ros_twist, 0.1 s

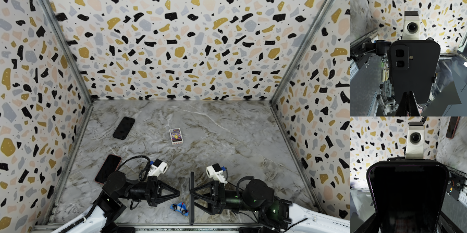R 71 -8 258, 10 99 -4, -2 -4 -100, 74. L 86 52 244, -11 -99 7, 3 6 100, 0. Camera -138 62 889, 65 -1 -76, 0 -100 1

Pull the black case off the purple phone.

right_twist: {linear: {x: 0.000, y: 0.000, z: 0.000}, angular: {x: 0.00, y: 0.00, z: 0.00}}
right_gripper: {position: 0.055}
left_twist: {linear: {x: 0.064, y: -0.032, z: -0.040}, angular: {x: 0.05, y: 0.04, z: 0.00}}
left_gripper: {position: 0.000}
